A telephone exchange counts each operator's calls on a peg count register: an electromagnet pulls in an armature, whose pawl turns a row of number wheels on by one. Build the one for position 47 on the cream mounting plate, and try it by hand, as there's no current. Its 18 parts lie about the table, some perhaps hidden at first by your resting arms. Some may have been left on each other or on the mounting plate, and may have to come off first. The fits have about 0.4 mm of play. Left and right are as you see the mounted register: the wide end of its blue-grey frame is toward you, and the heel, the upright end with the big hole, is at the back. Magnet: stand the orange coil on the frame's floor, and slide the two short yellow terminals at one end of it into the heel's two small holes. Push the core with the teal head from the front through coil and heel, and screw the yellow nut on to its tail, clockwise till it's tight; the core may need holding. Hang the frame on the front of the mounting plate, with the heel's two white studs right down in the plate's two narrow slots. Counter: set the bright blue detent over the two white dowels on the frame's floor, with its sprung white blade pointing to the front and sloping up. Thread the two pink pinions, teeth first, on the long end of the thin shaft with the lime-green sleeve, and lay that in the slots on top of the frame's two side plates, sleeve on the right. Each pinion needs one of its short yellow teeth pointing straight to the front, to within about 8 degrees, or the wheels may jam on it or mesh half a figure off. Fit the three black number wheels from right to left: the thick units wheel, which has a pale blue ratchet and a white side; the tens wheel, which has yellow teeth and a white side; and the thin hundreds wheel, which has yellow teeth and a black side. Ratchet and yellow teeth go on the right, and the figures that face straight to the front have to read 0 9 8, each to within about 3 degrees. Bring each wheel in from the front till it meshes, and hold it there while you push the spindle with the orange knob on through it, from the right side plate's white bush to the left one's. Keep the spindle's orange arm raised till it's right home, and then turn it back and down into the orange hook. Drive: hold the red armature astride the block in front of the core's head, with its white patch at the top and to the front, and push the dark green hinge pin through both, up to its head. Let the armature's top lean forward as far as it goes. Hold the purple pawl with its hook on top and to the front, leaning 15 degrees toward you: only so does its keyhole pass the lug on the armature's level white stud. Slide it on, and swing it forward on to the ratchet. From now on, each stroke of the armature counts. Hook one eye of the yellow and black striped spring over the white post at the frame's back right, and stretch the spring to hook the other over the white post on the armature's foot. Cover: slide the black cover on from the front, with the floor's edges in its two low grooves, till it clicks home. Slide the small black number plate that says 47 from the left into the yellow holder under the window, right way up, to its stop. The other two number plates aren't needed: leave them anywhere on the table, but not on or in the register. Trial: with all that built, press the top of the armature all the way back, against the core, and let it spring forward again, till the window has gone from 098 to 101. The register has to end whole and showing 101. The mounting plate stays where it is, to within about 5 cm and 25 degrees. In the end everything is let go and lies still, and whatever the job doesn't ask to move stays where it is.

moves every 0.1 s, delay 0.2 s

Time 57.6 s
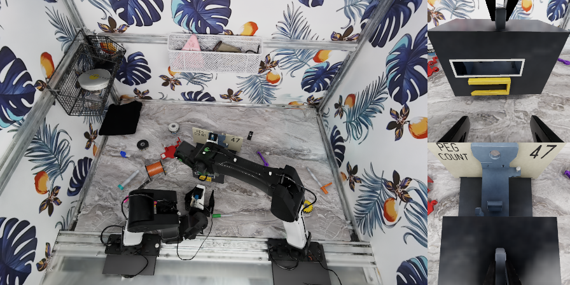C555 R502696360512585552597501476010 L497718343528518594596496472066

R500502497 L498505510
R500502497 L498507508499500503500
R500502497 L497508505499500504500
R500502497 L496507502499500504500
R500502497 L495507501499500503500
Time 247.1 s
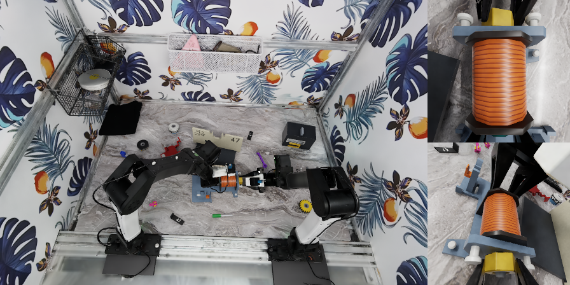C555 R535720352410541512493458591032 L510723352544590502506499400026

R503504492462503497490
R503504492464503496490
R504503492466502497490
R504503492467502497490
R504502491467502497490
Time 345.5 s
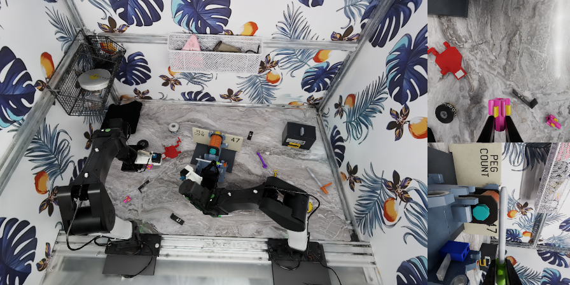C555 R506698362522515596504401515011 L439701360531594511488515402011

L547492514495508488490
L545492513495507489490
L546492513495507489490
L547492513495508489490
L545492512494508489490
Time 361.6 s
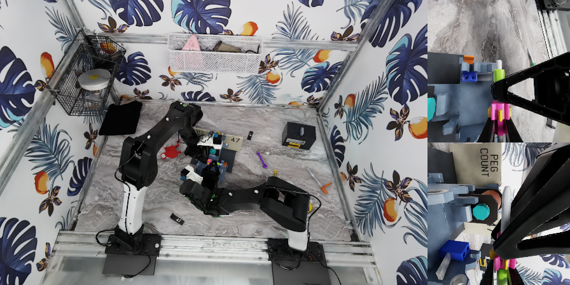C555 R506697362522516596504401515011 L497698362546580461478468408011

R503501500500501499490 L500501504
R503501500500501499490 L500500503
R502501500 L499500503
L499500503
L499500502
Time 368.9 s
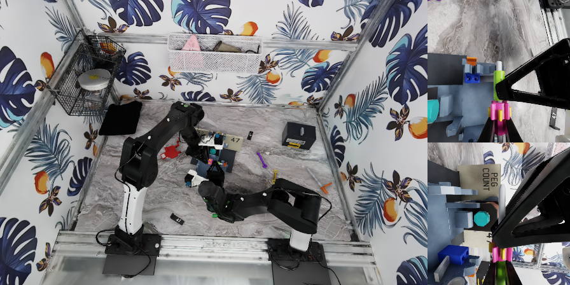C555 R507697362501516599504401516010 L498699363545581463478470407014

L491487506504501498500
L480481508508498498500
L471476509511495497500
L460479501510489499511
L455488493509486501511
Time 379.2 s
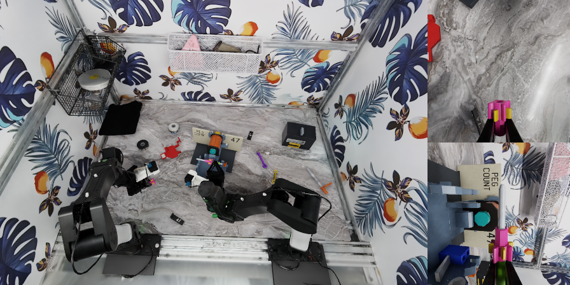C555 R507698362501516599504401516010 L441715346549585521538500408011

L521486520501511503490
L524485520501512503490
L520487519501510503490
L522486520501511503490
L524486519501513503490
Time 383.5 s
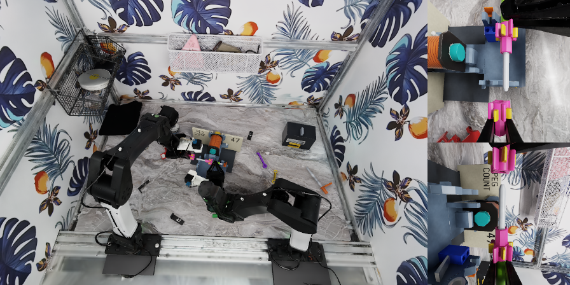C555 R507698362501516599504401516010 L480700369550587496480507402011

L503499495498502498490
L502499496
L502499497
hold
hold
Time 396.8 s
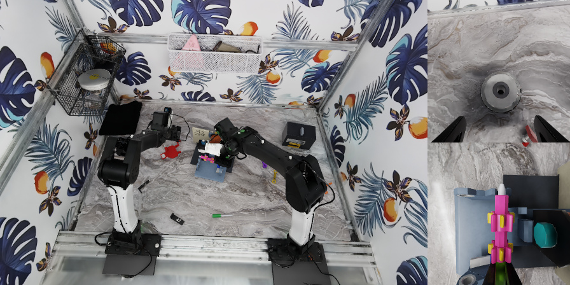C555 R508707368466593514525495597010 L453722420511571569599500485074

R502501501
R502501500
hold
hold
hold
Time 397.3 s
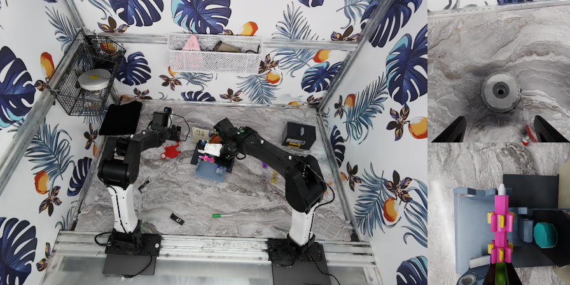C555 R508707368466593514525494597010 L453722420511571569599500485074

R501501499499500499490
R501501499499500498490
R501502498
R501502498500500497490
R501502498
R502502499499500497490
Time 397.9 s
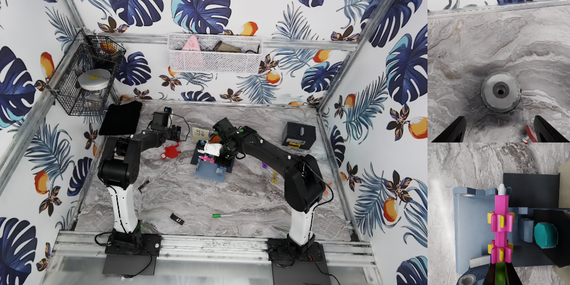C555 R508707368468594514524494597010 L453722420511571569599500485074

R502502499498500497490
R502502498498500497490
R501502498499500497490
R502502498499500497490
R502502499499501497490
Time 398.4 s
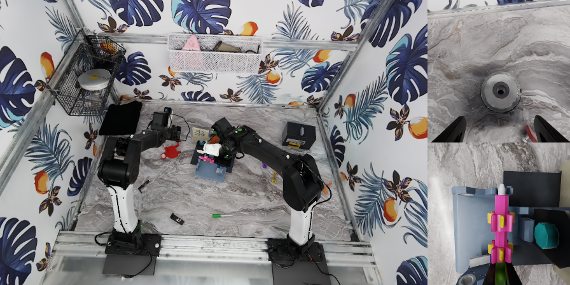C555 R508707368470594514524494597010 L453722420511571569599500485074

R502502499499501497490
R502502498498500497490
R502502498498500497490
R501502498498500497490
R502502498
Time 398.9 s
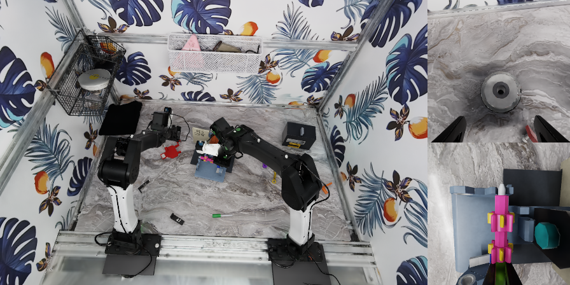C555 R508707368473595513524494597010 L453722420511571569599500485074

R502502499499500497490
R502502499499500497490
R502502499499501497490
R502502499499501497490
R502502499
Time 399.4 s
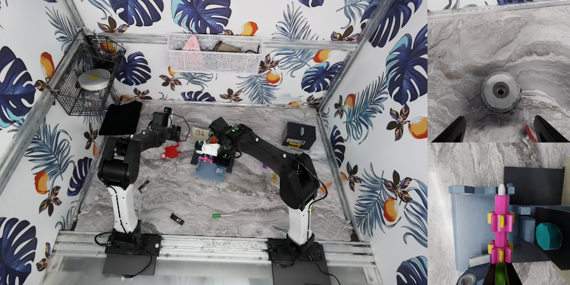C555 R508707368475596512524494597010 L453722420511571569599500485074

R502502499499500497490
R502502499499500497490
R502502499499500497490
R502502499
R501502499499500497490
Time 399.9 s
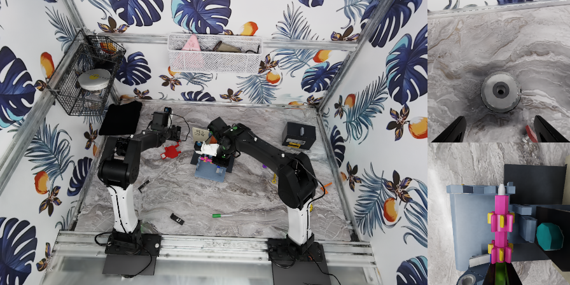C555 R508708368478597512524494597010 L453722420511571569599500485074

R501502499499500497490
R501503499499500497490
R501503500
R500503500499500497490
R500502500
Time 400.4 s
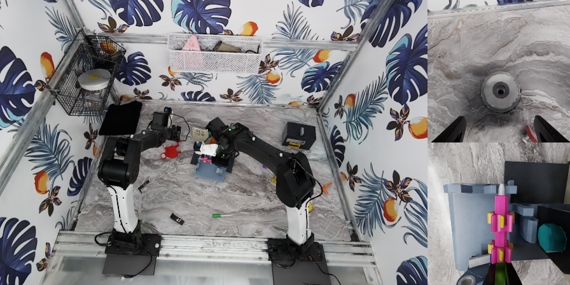C555 R509708368480597511524494597010 L453722420511571569599500485074

hold
hold
hold
hold
hold
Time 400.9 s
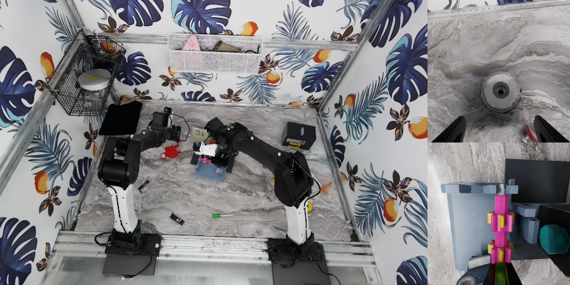C555 R508709368482598510524494597010 L453722420511571569599500485074

R501501499500500500514
R502501498500500499506
R505494496
R503485497499500501500
R510474496499502501500
R517465498501504502500
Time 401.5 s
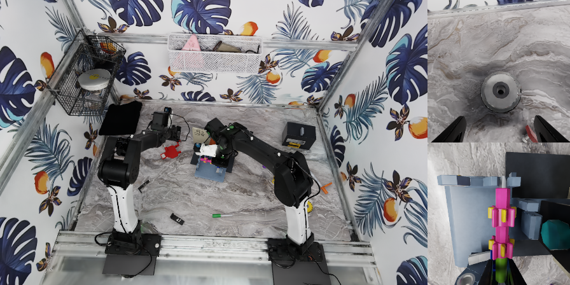C555 R510709367485598510524494597016 L453722420511571569599500485074

R528473500502507502510
R541480502503511502510
R537486505505511504505
R525487509508510508500
R517487512510509510500
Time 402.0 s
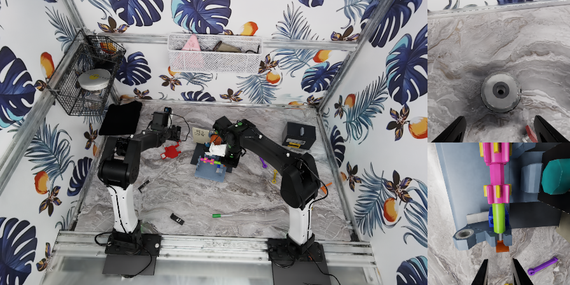C555 R527706363498600505533496594025 L453722420511571569599500485074

R513487514511508511500
R515487517512508511500
R517489519513509511500
R516489518513508511500
R517490519514508511500
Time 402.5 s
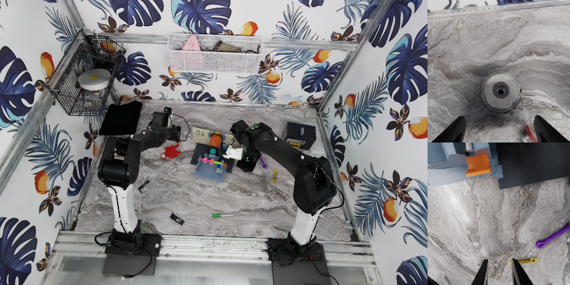C555 R543708360505600502545496589025 L453722420511571569599500485074

R518491520514508510500
R516491521514507510500
R518492522514507509500
R519493522515506508500
R518493522515506508500
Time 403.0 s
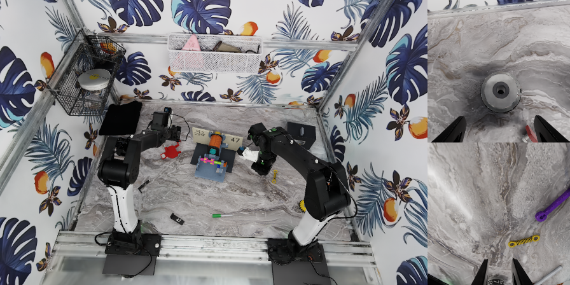C555 R559711358509600501557494582025 L453722420511571569599500485074

R520493523515506507500
R522494524516506507500
R522495524516505507500
R524495524516505506500
R525495526516505505500
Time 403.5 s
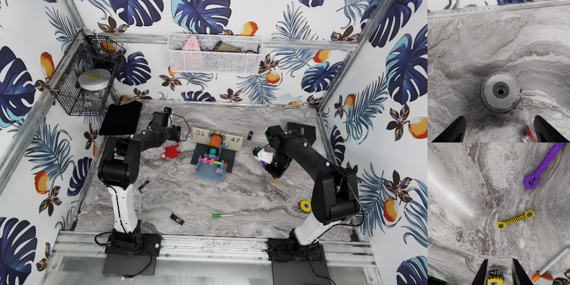C555 R575713355513599499568492573025 L453722420511571569599500485074

R524495527517505504500
R526496526517505503500
R528496527517505503500
R528495528517505503500
R530495528518505502500
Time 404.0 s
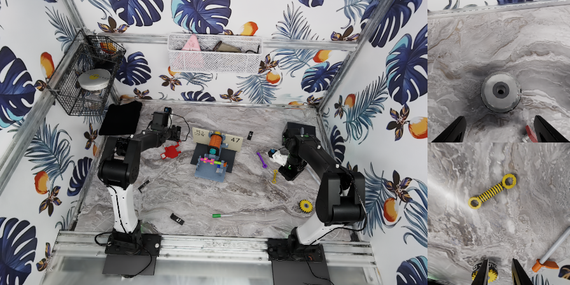C555 R590716353516599496576490564025 L453722420511571569599500485074

R532497528517505501500
R531498528517505500500
R534498529517505499500
R534500528516505499500
R533501527515505499500
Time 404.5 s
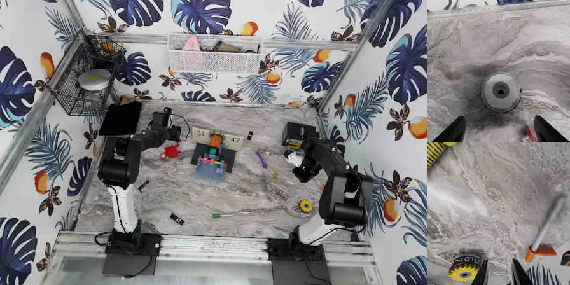C555 R605717352519598496584486553025 L453722420511571569599500485074

R523501528514502499500
R519500529515501499500
R517498530515501499500
R517498530515501499500
R517498529515501499500
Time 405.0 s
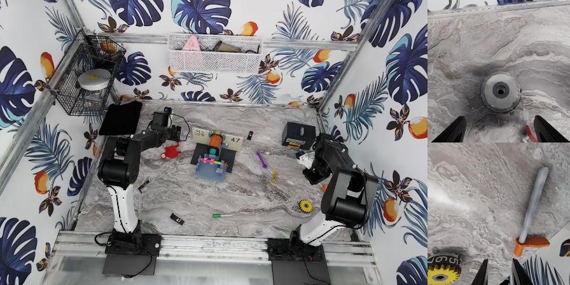C555 R615719351521598494588484545025 L453722420511571569599500485074

R515496531515500499500
R514495532516500499500
R513495532516499499500
R513494533516499499500
R513493533516499499500
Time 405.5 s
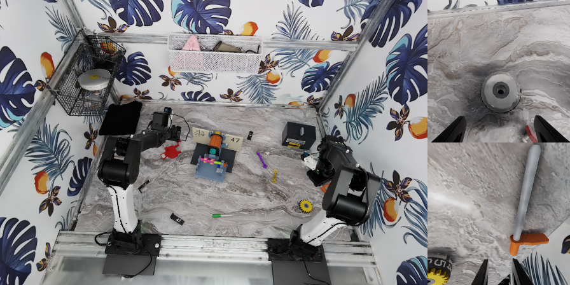C555 R620721349522597491590484541025 L453722420511571569599500485074

R511493534516499499500
R509492535516499499500
R507491535517498499500
R506491535517498499500
R505491534516498499500
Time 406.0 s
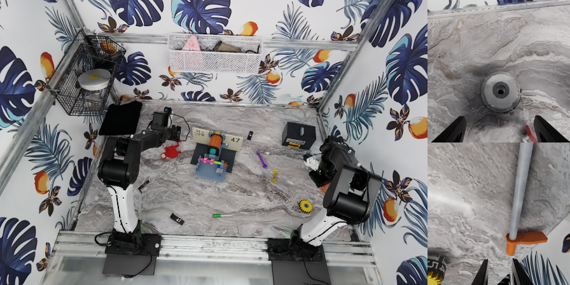C555 R622722349521597491590484540025 L453722420511571569599500485074

R505491534516498499500
R505491532516498499500
R504493527514498500500
R503494520511499500500
R503494515508499499500
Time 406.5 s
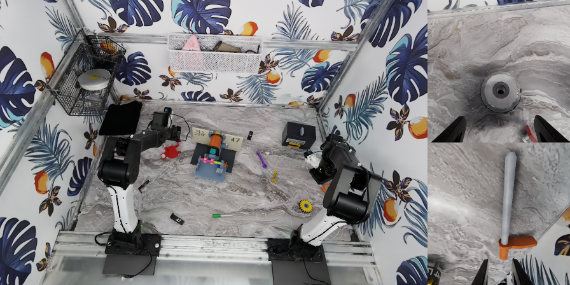C555 R623721353522598498590481539025 L453722420511571569599500485074

R502495510506500499500
R502495506504500499500
R501497503
hold
hold
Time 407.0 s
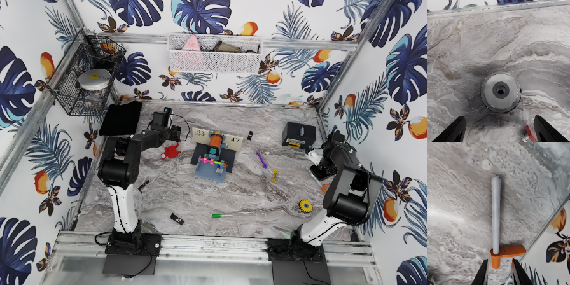C555 R624720357522597506589477538025 L453722420511571569599500485074

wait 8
R499510502498500504500
R497519506497500508500
R497520506497500509500
R497525504496499508500
R497523502497499507500
R498522503498499506500
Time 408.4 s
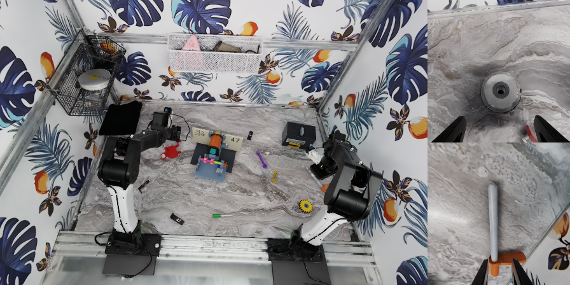C555 R624723359517598504591483538025 L453722420511571569599500485074

R499520504499499504500
R499518503499499503500
R499517502
R499518500
R498519498498499502500
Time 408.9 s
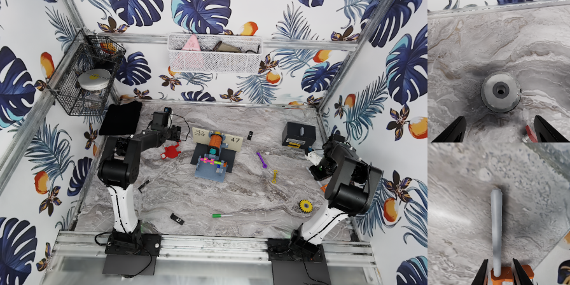C555 R624727360514599503591486538025 L453722420511571569599500485074

R497520497497499502500
R496519495497499503500
R496517493496499503500
R495515493496499503500
R495515493497499503500
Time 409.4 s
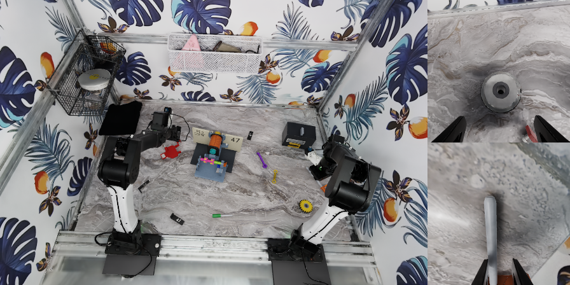C555 R625729361514599504591485538025 L453722420511571569599500485074

R495515493497499503500
R495515493496499503500
R495512494497500502500
R497507497
R498502498
R498502498
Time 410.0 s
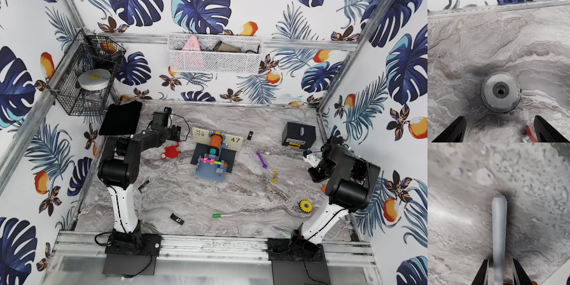C555 R624732360513599502591488539025 L453722420511571569599500485074

R498502498
R498502498
R498502498
R498502498
R498502499
R498502498
R499502498
R499502498
R498502498499500501474
R498502498499500501474
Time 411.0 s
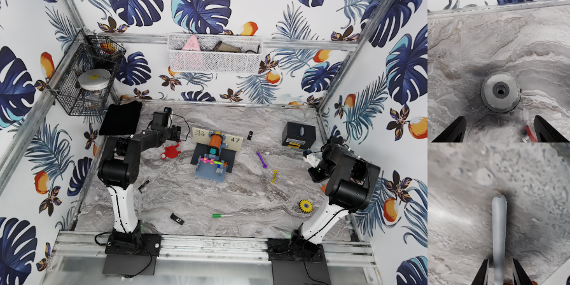C555 R624732360513599502591487539025 L453722420511571569599500485074

R500501500499500500491
R500501500499500500491
R500501499499500500491
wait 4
R490489498498503502491
R481478495496506504491
R469478503495510506491
R461479514497512507491
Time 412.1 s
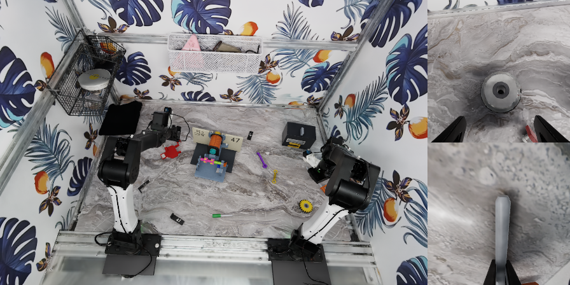C555 R623732358511599500592490537009 L453722420511571569599500485074

R464482521499512506491
R465490522499512507491
R467496520497511507491
R469497519498510506491
R476494517499508505491
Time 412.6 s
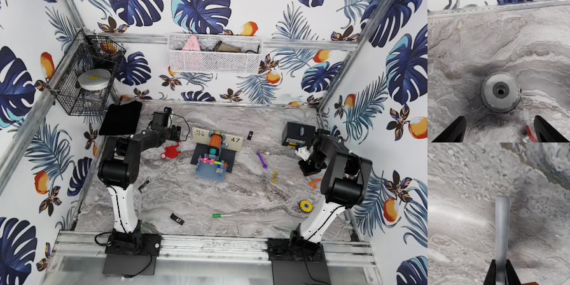C555 R609729365503600496596498528009 L453722420511571569599500485074

R481495514500506504491
R486497514500505503491
R487499513500503502491
R488499512
R490497511
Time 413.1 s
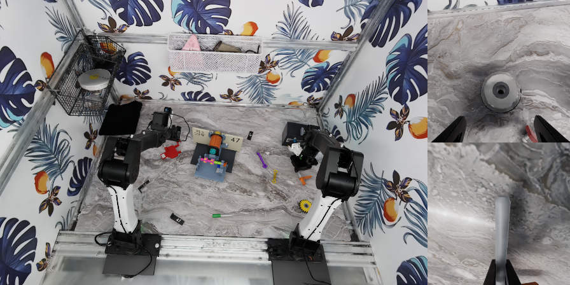C555 R602731370498600495597503522009 L453722420511571569599500485074

R493498510
R496500509
R497502508
R497504508
R497504507
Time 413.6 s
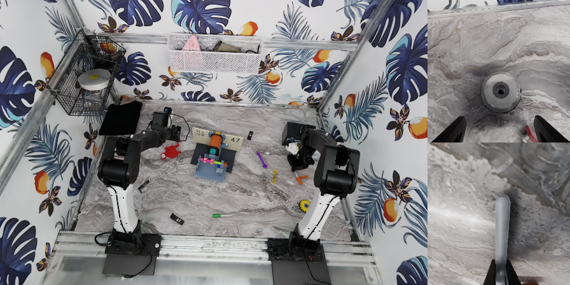C555 R600732371497600494598504521009 L453722420511571569599500485074

R497504507
R497504507
R497504507
R497504507
R497503506
R497503506
R497503506
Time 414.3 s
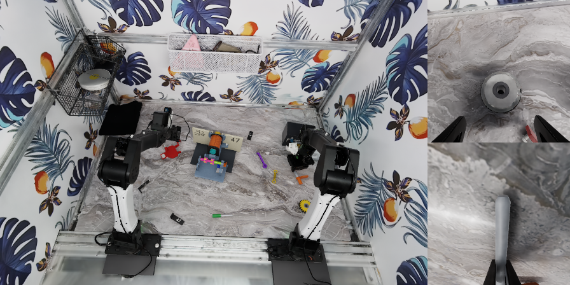C555 R600732371499600494598503521009 L453722420511571569599500485074

R497502506
R497502505
R497502505
R497502505
R497502505
R497502505
R497502505
R497502505
R499501502500500500491
R502501498499500499491
R501500497499500499514
R500500495498500500513
R500491498499500500510
